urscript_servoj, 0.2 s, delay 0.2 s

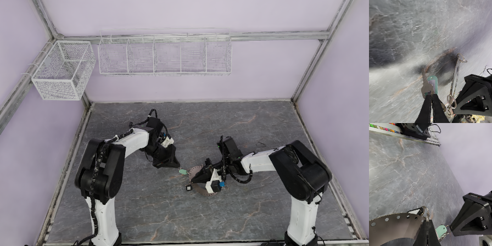R joints 30 113 52 6 -67 -105, 251 14 71, -25 91 -32, 52 41 75, 2. L joints -18 112 74 -44 38 -22, 324 86 64, -11 -62 -77, 4 -78 62, 1. Camera -119 62 871, 64 -1 -77, -2 -100 0
servoj([0.5164, 1.9647, 0.9029, 0.1025, -1.1657, -1.8265]) # right
rq_move(250) # right
servoj([-0.3191, 1.9603, 1.2943, -0.7645, 0.6685, -0.3797]) # left
rq_move(251) # left

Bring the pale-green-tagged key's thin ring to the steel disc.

rq_move(255) # right
servoj([-0.4066, 1.9826, 1.4155, -1.1612, 0.5758, -0.4830]) # left
rq_move(255) # left
